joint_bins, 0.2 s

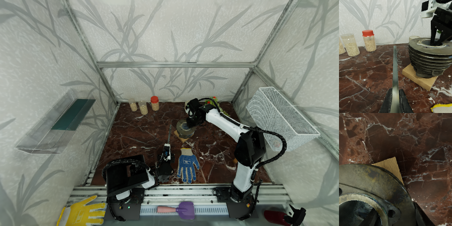R joints 29 113 97 -55 2 7, 399 -94 130, 30 12 -95, 36 -93 -1, 43. L joints -68 102 16 77 -63 -7, 243 69 119, 99 -13 -9, -13 -99 -1, 8. Camera -50 61 798, 64 0 -77, -1 -100 0

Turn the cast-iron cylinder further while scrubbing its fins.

131 126 125 127 135 148 0 128 128 128 128 128 128 0
